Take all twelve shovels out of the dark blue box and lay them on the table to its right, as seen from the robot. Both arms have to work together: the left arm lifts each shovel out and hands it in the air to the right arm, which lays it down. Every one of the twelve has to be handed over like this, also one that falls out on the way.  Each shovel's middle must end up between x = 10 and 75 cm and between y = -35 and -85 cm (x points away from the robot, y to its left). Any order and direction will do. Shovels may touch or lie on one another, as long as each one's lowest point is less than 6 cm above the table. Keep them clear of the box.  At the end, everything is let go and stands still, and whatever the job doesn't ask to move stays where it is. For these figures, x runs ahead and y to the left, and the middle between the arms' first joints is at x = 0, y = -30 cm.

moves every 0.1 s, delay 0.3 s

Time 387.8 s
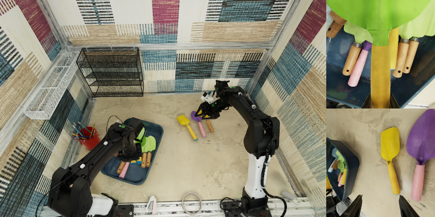C549 R551686390438578506578561513055 L467692332505600499598495517023

R481467494503500523500 L543476540509510468490
R481466494504500523506 L543475539509509468490
R481466493504500523506 L543473540510509468490
R480465493504500523505 L543471540510509467490
R481464494504500524500 L543469541511509467490
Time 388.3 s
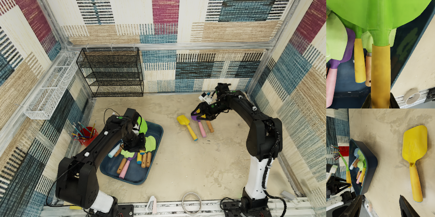C549 R544681388421561506562578511057 L478689343535594500593465511023

R479464495504500524500 L543468541511509466490
R476465494505499524500 L543467541511509466490
R473467495505498524500 L542466540512509466490
R472467496506498524500 L541464540512509465490
R470469499507498523500 L540463540512509465490
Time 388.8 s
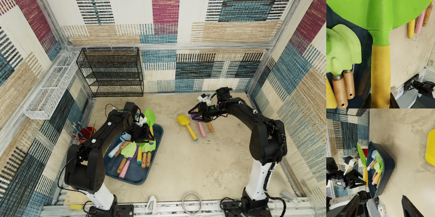C549 R538677387409541508542591508063 L489686355563578500577437505023

R469469500508498523500 L540461540512509465490
R466469502509498518500 L539460539512508465490
R464475503508499512500 L538459538512508464490
R464485503506499507500 L529462527511507472490
R467491504504501504500 L521465517510507480490
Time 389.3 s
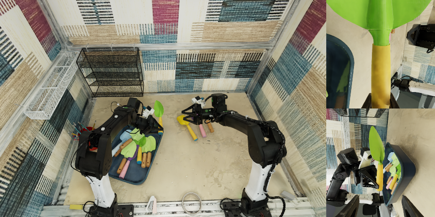C549 R526674386402518508519598507063 L501682368585553499553415498023

R473492507504502503500 L514467509510506486490
R483490508505503503500 L511470506509506489490
R487490508505503502500 L510475504508505491490
R488492507504503502500 L509477503507505492490
R487493507504503502500 L507481502506504493490
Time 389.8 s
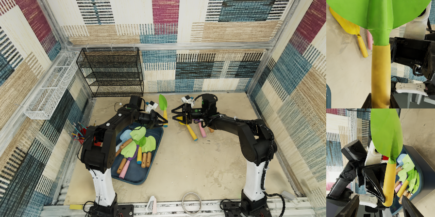C549 R513672385401511504512599509063 L507678376594535500535406495023

R487494505504502502500 L506488500504503495490
R489494505504502501500 L504495499502502498490
R490492505504502501500 L502499499
R490492505504502501500
R491494504503502501500 L499502500
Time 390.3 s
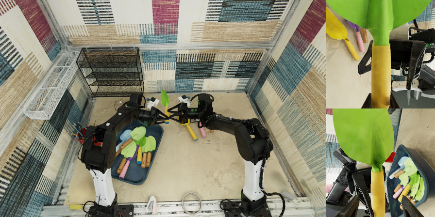C549 R508673386401511505512599510063 L509672377596528498527405488023

R493496503503502501500 L499502500
R496497503502502501500 L499502500
R498495503503502501500 L499502500
R499495503503501501500 L499502500
R499494503503501502500 L499502500
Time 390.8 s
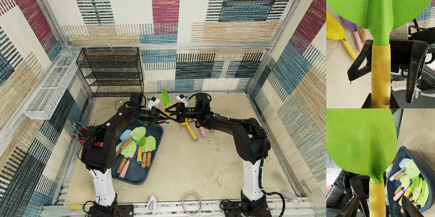C549 R505672387401511506512599511063 L509672377596527498527404487023

R499494503503501502500
R499494502503501501500
R499495502
R499496501
R499497500
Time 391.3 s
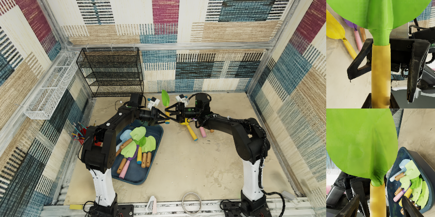C549 R505672387401510507511599511063 L509672377596527498527405487023

R500498499
hold
hold
hold
R500499499501500500460
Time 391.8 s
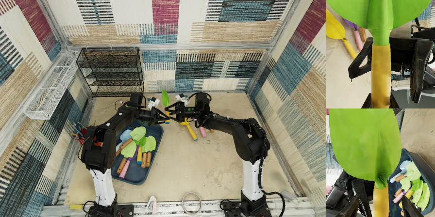C549 R505671388401510508511599512063 L509672377596528498527405487023

R500499499501500500460
R500499499500500500460
R500499499500500500476
R500499499500500501480
R500499499500500501480
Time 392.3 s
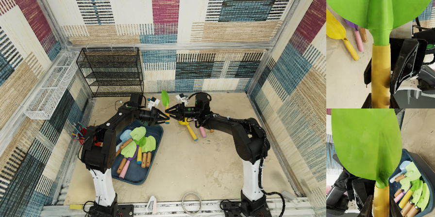C549 R505671388401510508511599513022 L509672377596528498527405487023

R500499499500500501480
L500500500500500500521
L500500500500500500521
L500500500500500500519
hold
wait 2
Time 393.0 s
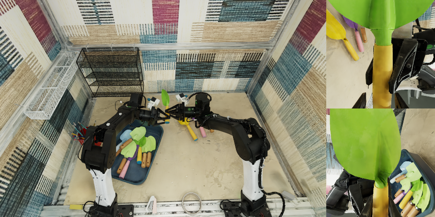C549 R505671388401509508510599513021 L509672377596528498527405487042

hold
R515501499500500498490 L487498500
R529501499500500496490 L474495499500501502500
R540504500500500490490 L466497496501503505500
R547501502501501486490 L462501493500504508500
R547502502502501481490 L466510484499507513500
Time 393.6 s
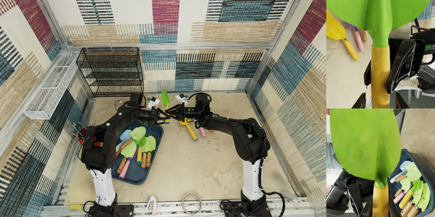C549 R505672387401510507511599512021 L508672377596528498528405486043

R544505500502500477490 L470517477498508517500
R543510498501499474490 L470521475499509520500
R545516496500500472490 L468521474499509522500
R548520494498501470490 L467521476500509523500
R549523494497501470490 L466520477500509523500
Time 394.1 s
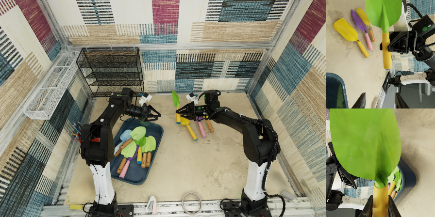C549 R521675390405529511530595512021 L496670378592540497538411477043

R550523494497501470490 L466520478500508523500
R550525495496501470490 L465519479500508523500
R550528496495501470490 L465518480500508524500
R550529497494501469490 L465515480501508524500
R551531497494501469490 L464512480502508523500
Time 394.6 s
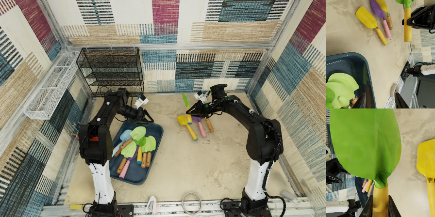C549 R537680392420558515560579513021 L485676374578562492557425466043

R552530496494502469490 L464510480503508523500
R553529496494502470490 L463508479503508523500
R554527498494503470490 L463506477503508523500
R554525499494503470490 L462507476503507524500
R554525499494503470490 L462508476503507524500
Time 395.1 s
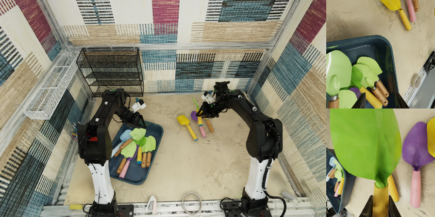C549 R553688393446582517584554510021 L475683371557581490570445455043

R554524498494503470490 L461508478503507524500
R555523498494503470490 L462508481504507523500
R554523498495503470490 L462508482505507523500
R553522498495503471490 L462508482505507523500
R541517497495503479490 L471504486504505518500
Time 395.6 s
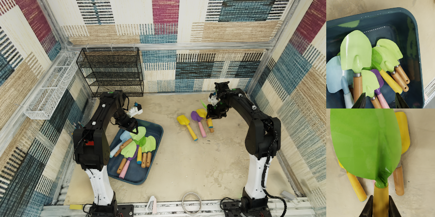C549 R569696395477596518597522506021 L463687366533594491577468445043

R534521496495502483490 L473503488504505517500
R528525495495502486490 L474503488504505516500
R524528494494502488490 L476503486503505515500
R519528493494502491490 L482500488502503511500
R515526494495501494490 L488498491501501508500
